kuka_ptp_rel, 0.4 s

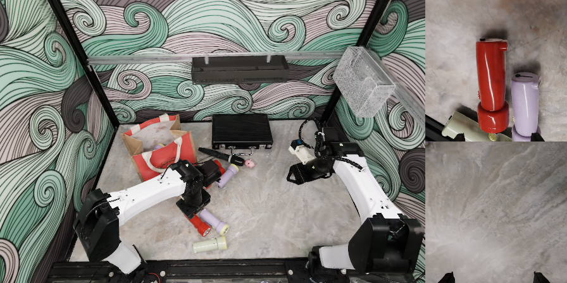R joints -3 78 68 -65 -18 -20, 279 -264 168, 28 29 -92, 37 -91 -18, 58. L joints -49 89 70 -70 -1 -92, 181 104 113, 3 1 -100, 69 -72 2, 48. Camera -161 25 879, 66 2 -75, -1 -100 -3

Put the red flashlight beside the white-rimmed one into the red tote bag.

R: GRIP(58.7)
L: PTP_REL {A1 -0.41, A2 -0.22, A3 -1.21, A4 1.18, A5 0.75, A6 -0.27}
L: GRIP(47.5)
